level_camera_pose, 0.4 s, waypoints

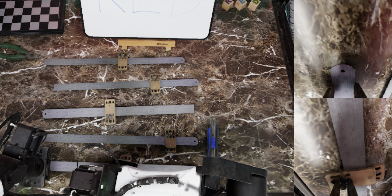R -46 816 94, 5 96 26, 19 -27 94, 8. L -273 823 122, 7 98 17, 3 -17 98, 27. Camera 839, 2 93 38, 100 -2 0
R488704273505596526519473594008 L432706281507598517503483598027

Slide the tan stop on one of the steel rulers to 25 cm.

R487704273504596526436483574000 L432706280507598516503484599000
